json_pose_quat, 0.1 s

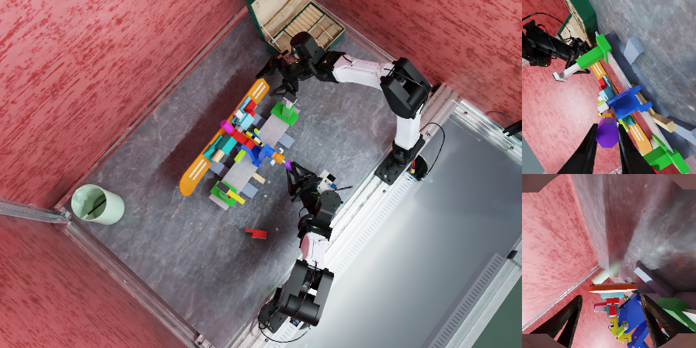R 481 -175 117, 52 68 -52, -66 -6 -75, 77. L 243 -11 132, 91 -35 -23, -1 52 -85, 24. Camera 149 255 1323, 13 -16 -98, -77 -64 0
{"right": {"position": [0.481, -0.175, 0.117], "rotation": [0.491, -0.726, 0.481, -0.034], "gripper": 0.077}, "left": {"position": [0.243, -0.011, 0.132], "rotation": [0.468, -0.266, 0.737, -0.409], "gripper": 0.024}}

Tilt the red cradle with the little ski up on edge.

{"right": {"position": [0.481, -0.182, 0.119], "rotation": [0.487, -0.728, 0.479, -0.057], "gripper": 0.078}, "left": {"position": [0.230, -0.020, 0.128], "rotation": [0.444, -0.245, 0.750, -0.424], "gripper": 0.000}}
